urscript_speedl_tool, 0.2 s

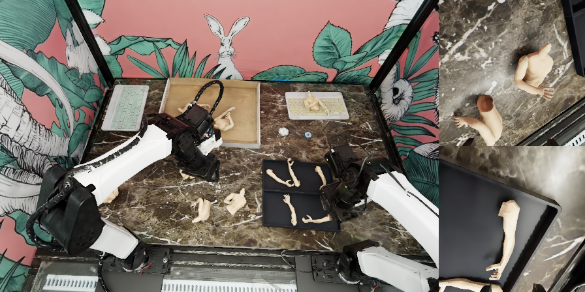R 314 743 245, -1 100 -3, 29 -3 -96, 28. L -36 685 333, 37 93 -5, 82 -35 -45, 50. Camera 831, -1 84 54, 100 1 0

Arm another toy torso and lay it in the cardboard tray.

speedl(in_tool([0.000, 0.000, 0.000, 0.00, 0.00, 0.00]), a=5) # right
rq_move(180) # right
speedl(in_tool([-0.086, -0.009, 0.034, 0.15, -0.07, -0.34]), a=5) # left
rq_move(114) # left
